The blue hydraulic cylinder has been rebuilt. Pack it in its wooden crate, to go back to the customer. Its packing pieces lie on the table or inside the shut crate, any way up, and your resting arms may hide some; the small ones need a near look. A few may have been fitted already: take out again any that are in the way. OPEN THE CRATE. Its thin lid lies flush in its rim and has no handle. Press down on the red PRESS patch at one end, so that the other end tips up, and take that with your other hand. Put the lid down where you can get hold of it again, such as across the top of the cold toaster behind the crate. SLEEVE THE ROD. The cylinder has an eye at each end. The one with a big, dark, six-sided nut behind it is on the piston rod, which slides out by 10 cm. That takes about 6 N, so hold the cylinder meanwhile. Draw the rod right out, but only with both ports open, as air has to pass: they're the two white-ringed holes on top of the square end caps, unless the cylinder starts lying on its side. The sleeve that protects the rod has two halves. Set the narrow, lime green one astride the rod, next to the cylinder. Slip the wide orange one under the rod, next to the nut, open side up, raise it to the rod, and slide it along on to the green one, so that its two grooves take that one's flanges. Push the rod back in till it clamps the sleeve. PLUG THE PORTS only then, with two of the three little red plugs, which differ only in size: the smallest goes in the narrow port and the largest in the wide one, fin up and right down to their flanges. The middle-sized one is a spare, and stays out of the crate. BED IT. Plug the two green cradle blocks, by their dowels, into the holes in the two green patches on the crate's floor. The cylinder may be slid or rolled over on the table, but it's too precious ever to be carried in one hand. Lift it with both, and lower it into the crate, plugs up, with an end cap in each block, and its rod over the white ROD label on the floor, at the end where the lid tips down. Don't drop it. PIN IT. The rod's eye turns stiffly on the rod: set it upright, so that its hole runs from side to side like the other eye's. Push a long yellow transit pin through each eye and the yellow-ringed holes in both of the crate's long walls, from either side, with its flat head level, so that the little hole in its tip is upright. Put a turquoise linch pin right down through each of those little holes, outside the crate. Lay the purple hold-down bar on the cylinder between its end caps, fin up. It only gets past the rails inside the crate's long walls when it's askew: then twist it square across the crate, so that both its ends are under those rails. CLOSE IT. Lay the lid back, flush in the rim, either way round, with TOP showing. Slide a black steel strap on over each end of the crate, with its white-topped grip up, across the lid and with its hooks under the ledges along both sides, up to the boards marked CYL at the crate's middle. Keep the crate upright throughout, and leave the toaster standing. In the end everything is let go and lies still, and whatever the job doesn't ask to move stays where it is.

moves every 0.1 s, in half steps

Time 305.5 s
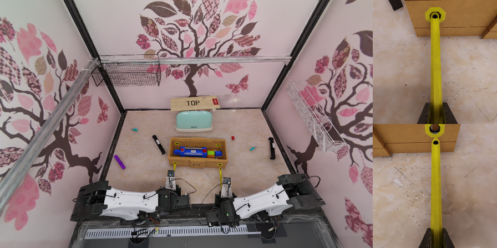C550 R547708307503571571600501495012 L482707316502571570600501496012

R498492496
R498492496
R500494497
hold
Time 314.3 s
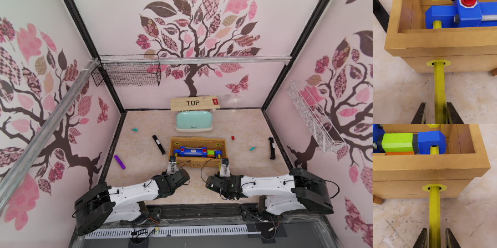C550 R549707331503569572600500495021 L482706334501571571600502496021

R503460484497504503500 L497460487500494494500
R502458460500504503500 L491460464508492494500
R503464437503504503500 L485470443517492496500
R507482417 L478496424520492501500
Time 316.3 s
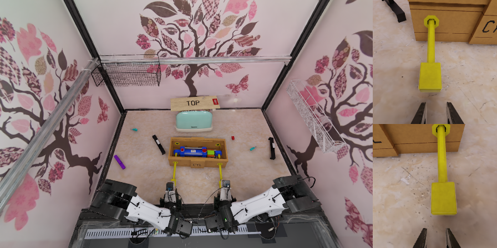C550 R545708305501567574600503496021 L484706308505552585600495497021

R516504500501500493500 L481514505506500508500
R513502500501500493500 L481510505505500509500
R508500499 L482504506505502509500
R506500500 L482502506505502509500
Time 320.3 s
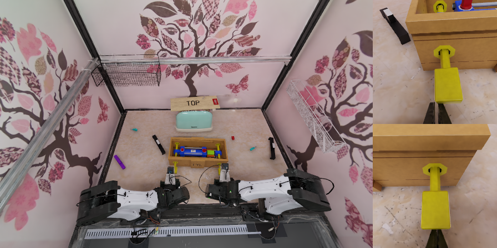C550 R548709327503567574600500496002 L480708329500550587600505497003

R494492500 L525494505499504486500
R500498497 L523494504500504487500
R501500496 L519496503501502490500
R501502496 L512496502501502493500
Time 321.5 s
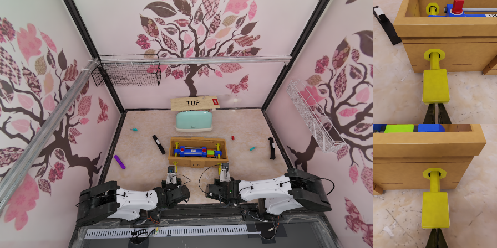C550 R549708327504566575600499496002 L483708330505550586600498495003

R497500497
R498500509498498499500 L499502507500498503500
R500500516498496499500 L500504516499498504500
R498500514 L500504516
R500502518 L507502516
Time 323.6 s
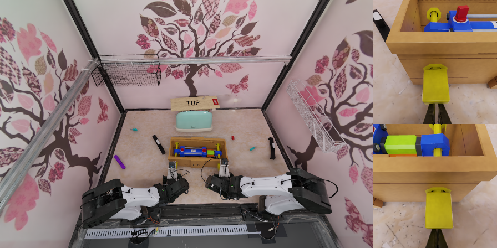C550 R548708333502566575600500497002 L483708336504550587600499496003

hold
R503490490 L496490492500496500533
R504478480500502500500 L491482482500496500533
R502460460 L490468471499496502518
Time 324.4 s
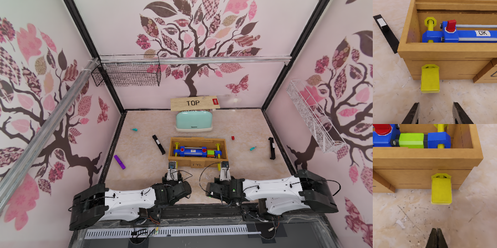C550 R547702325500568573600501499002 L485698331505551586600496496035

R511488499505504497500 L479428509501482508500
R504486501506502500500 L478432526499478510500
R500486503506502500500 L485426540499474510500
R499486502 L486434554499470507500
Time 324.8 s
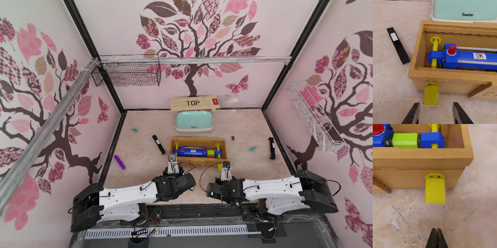C550 R549702325503568573600499497002 L486686336496552585600497506035

R496488502 L486444564499468507500
R496492502 L482452568499466504500
R497496500 L486466545499476504500
L484470547500476503500
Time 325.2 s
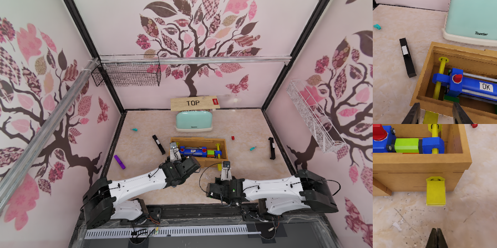C550 R548701326503567574600500497002 L485679346482553583598498522035

L481474554499474502500
L475472573499468502500
L483476554500476500500
L480482551500478500500
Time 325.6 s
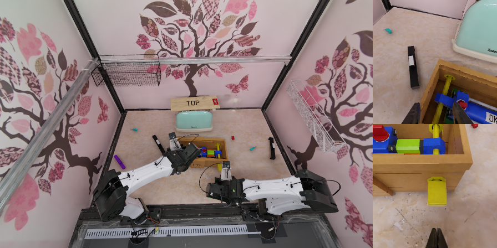C550 R548700326502567575600500497002 L482676357471553580594499535035

L475486555500476500500
L465486573498470499500
L473490553498476499500
L472492549498478499500
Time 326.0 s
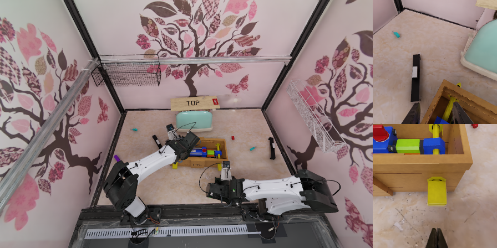C550 R548700326502567575600500497002 L478675368460553575588499548035

L468496551497478500500
L458496566497474500500
L466498550498478499500
L464502543498480499500
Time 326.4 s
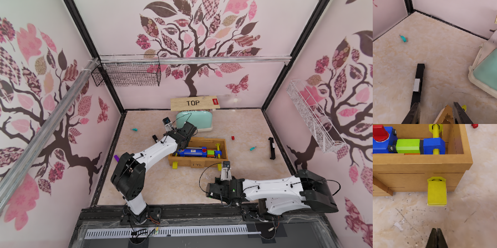C550 R548700326502567575600500497002 L472675378451554569581499558035

L461502546498480499500
L450504560498476499500
L459504546497480500500
L457508539497482500500
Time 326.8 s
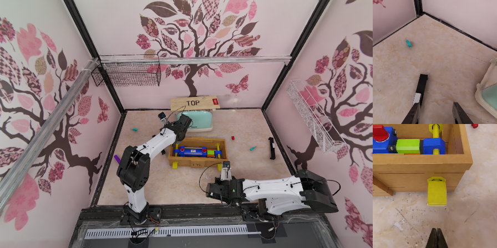C550 R548700326502567575600500497002 L465676388444554563574498567035

L454508540497480500500
L445510550498478499500
L452510538498480499500
L450514531497482500500
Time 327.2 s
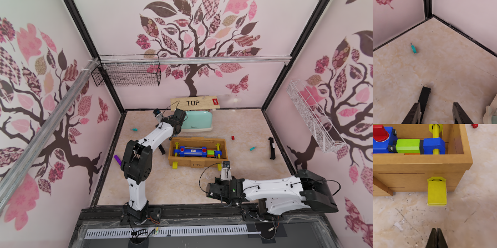C550 R548700326502567575600500497002 L456677395438555556566499575035

L450514531497482500500
L440516541498478499500
L449514530498482499500
L446518528497482497500
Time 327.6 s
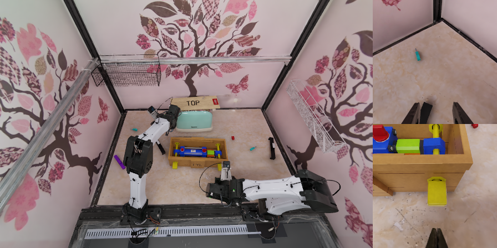C550 R548700326502567575600500497002 L447680402433555550559498581035

L447518526497482497500
L436522535498480499500
L447520523498484499500
L445526519497484500500
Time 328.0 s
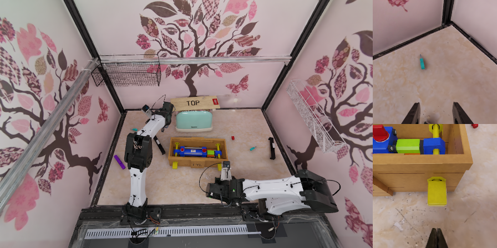C550 R548700326502567575600500497002 L437683407429556543551498586035

L446528520498484499500
L437532528501482498500
L448528519500484497500
L447536516500484497500
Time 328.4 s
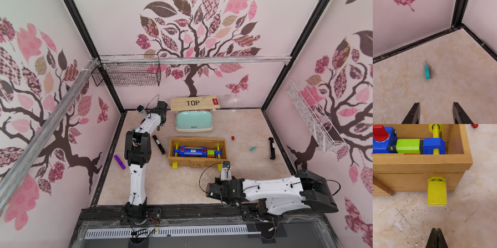C550 R548700326502567575600500497002 L427687411426556537544499590035

L449540517501486498500
L448546519501486498500
L454542514501488498500
L465540510501490498500
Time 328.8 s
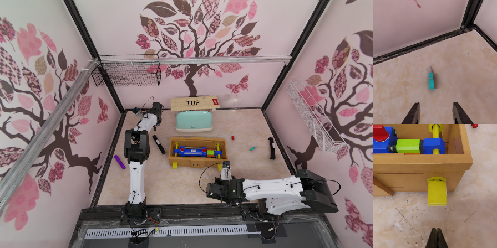C550 R548700326502567575600500497002 L418694412424557531537499593035

L478534508503492500500
L485532508503494500500
L486534504502494501500
L486532501500494500500
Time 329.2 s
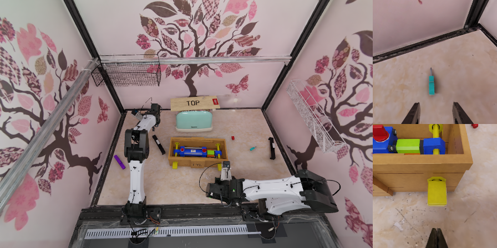C550 R548700326502567575600500497002 L415698414423557530535498594035

L487530500
L488530498
L490530497497494500500
L490534494497494500500
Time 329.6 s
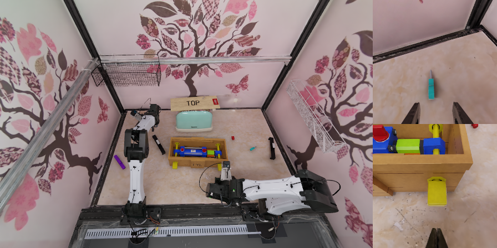C550 R548700326502567575600500497002 L414700414423557529534497594035

L491536492494494500500
L494526495
L497518495
L498512496
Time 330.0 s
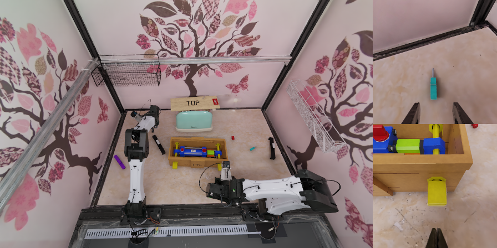C550 R548700326502567575600500497002 L413703414423557528533499594035

L498508496
L498508496
L498508496
L498508496
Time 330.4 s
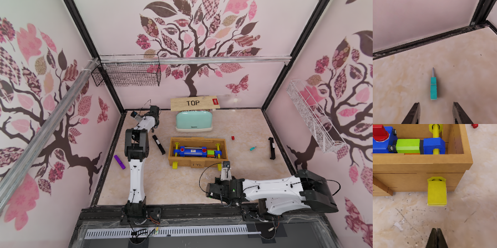C550 R548700326502567574600500497002 L413704414423557528533498595035

L498504496
hold
L498494499
L498494499
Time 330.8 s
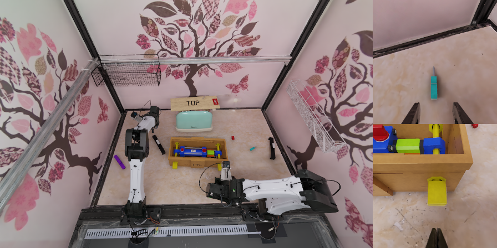C550 R548700326502567574600500497002 L413704414423557527532498595035

L498496499
hold
hold
L489520501
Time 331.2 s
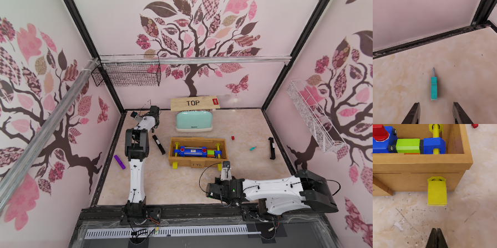C550 R548700326502567574600500497002 L413704414422557527532498595035

L481538505
L477548502
L476554501
L482548503
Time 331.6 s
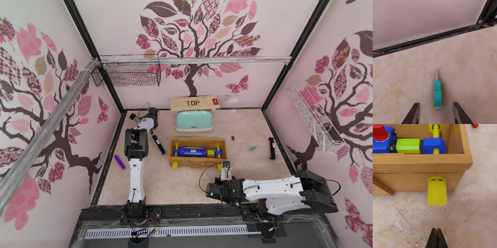C550 R548700326502567574600500497002 L409709414422557525530499595035

L488536508
L491532508
L493530505
L495530503
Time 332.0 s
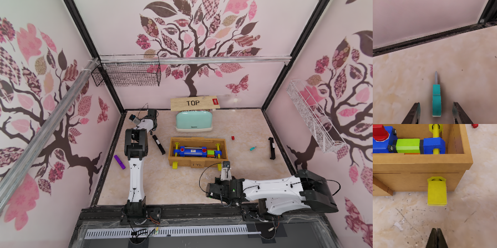C550 R548700326502567574600500497002 L407712415421556526530498595035

L495530503
L495532503
L493532502
L496528502
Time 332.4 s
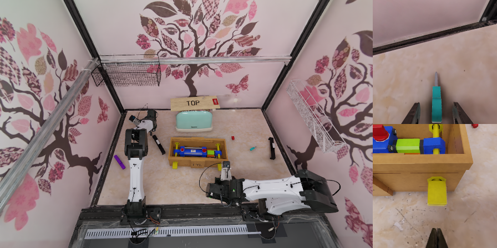C550 R548700326502567574600500497002 L406714415421556526530498595035

L500522500
L503520500
L504518498
L504518498
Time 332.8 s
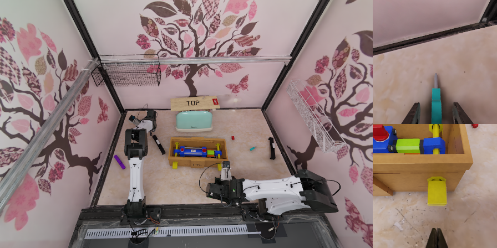C550 R548700326502567574600500497002 L405715416421556526530498595035

L504520498
L504516498
L504512501
L503508503
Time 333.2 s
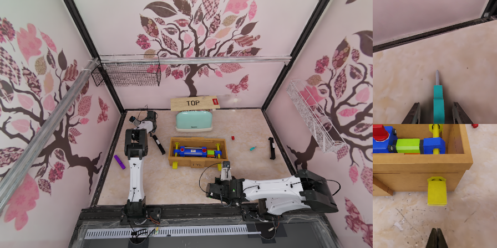C550 R548700326502567574600500497002 L406717415422556526531499595035

L502504501
L502500501
hold
hold
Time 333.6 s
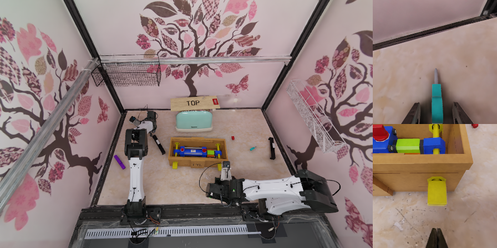C550 R548700326502567574600500497002 L406717415422557526532499595035

hold
L500498500502500501465
L500498500502498501465
L500498500502500501485
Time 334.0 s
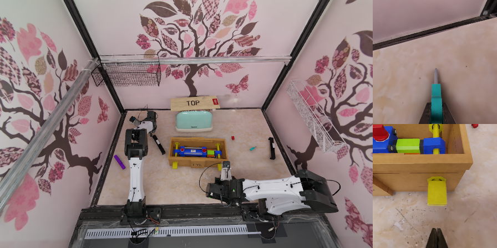C550 R548700326502567574600500497002 L406717415422557527532499595010

L498498499500500500491
L498498499500498500491
L498498499500500500491
R478482508495498503500 L501486498
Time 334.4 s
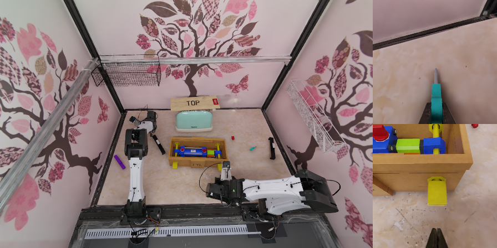C550 R548700326502567574600500497002 L406717416422557527532499595010

R454464514489496507500 L506474500500500497491
R439454517485494508500 L507466498501500496491
R435454524485494511500 L520456504505502488491
R440464528485492511500 L536448507507504480491
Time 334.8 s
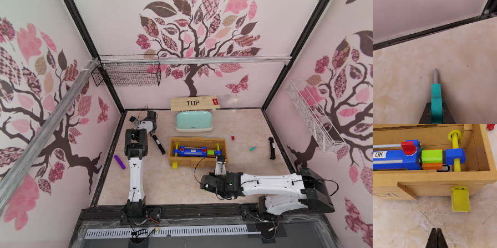C550 R538692328496571570600507499002 L406717415423558526532500595010

R439466530486492514500 L551442511507508472491
R454478521488494511500 L542444512509506476491
R446478528493492515500 L554446514510508472491
R439478535493492518500 L567448514514508468491
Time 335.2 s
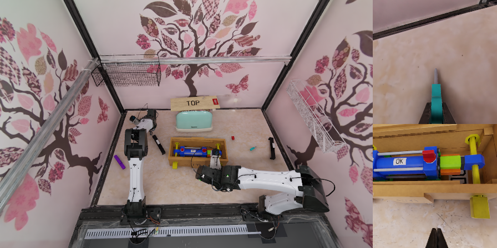C550 R530688332490575566599512501002 L411716415430566527534497594010

R427472546493490520500 L577448515514508462491
R418466554497490526500 L585448511513508459491
R416468557498486527500 L589450509512508458491
R418472557501486527500 L587450505510506456491
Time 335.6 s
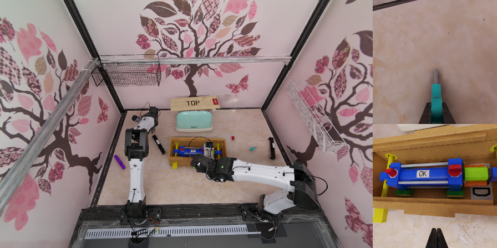C550 R520685340481575563598522503002 L420714415443576530536490593010

R420474564502486528500 L589450499509506455491
R418474570505486528500 L593450495506506455491
R422474571505486528500 L591450490505506457491
R423478576510484529500 L597448487503504456491
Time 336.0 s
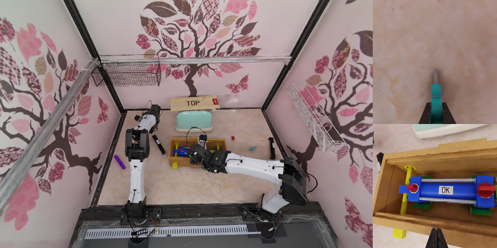C550 R510684349471573562595531507002 L431713415459585531535483592010

R426484579512484529500 L598444483503504453491
R430484577514484527500 L592444481503502456491
R435494581515486528500 L596438476502502454491
R438498584517486530500 L598434473499502455491
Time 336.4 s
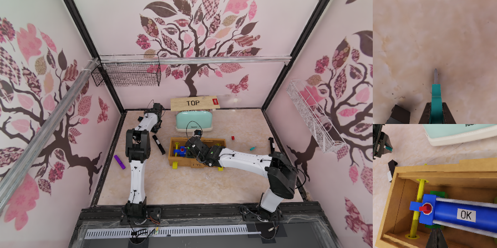C550 R503687359462569562592538513002 L442711411476593529533479592010

R444498579518488528500 L591432475499500457491
R458490556515490523500 L593426471499500457491
R467478533513492519500 L593422463498498456491
R476468519513494516500 L586420465498498459491
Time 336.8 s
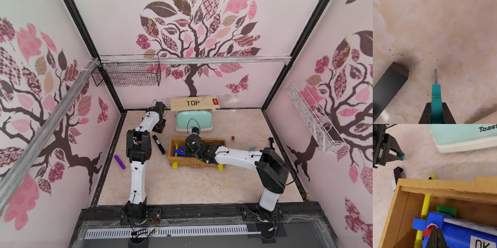C550 R499690366456565562589543517002 L454708407493597524529479593010

R483472517510496513500 L589416462496498458491
R487478515509496511500 L590416458495498456491
R491480514508498509500 L583420457494498461491
R494484513506498508500 L585422451489496460491
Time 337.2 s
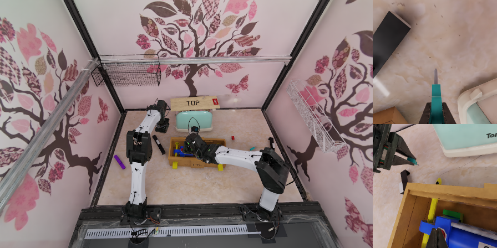C550 R497687367453561564587546520002 L464703402510598519524479595010

R498490509503500505500 L588424448485496459491
R500496506 L577430452485496464491
L570430454484496469491
R503502497 L561434455485496472491
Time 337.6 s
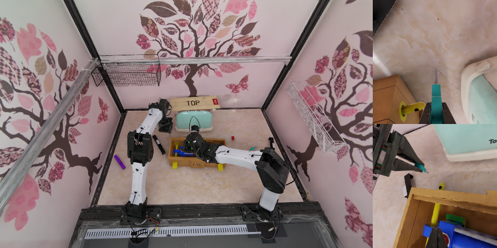C550 R497686368452559564586547521002 L474697397523597512520484597010

R504504498 L556440458485496474491
R503504497 L547452459485498477491
R504504498 L542460462483498480491
R503504497 L538466467483498483491
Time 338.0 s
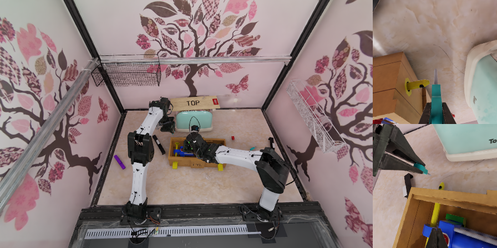C550 R497686368452559564586547521002 L478693393531595506518487598010

R503504497 L536474470480498486491
L533488467479498488491
L532496464476498488491
L531496463475496489491
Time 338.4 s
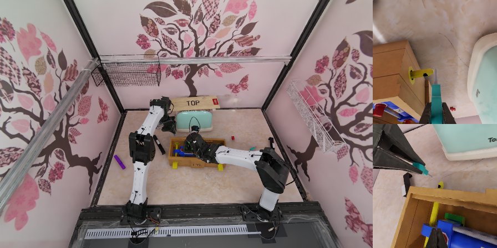C550 R497687368452560564586547521002 L481692391535594500517493598010

L527490471481496489491
L523488475486498491491
L518488479490498494491
L515488482491498495491
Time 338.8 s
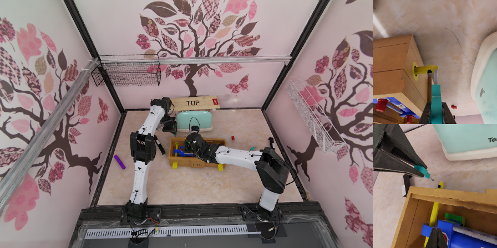C550 R497687368452560564586547521002 L482692390536593497517497599010

L516488484491498495491
L517488486492500494491
L514492486494500495491
L509498489
